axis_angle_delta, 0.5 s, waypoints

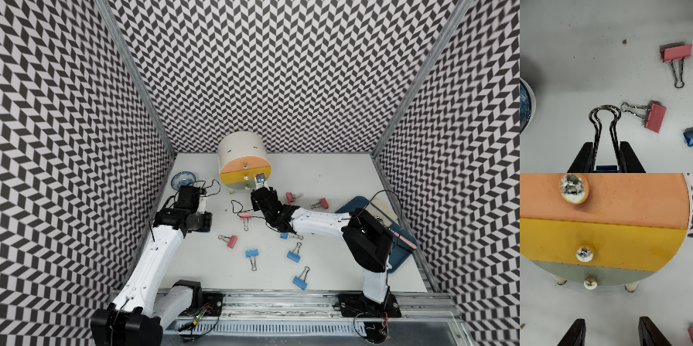R 391 77 151, 87 27 -42, 31 -95 3, 43. L 244 283 160, 41 -3 -91, -8 -100 0, 20. Camera -103 64 880, 63 1 -78, 1 -100 -1

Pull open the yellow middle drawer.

right position: 3.0 4.0 -0.5; rotation: 0.34 -0.67 -0.66 8.8; gripper: 4.3
left position: 0.2 0.0 -0.1; rotation: -0.02 -0.63 -0.78 0.8; gripper: 0.5
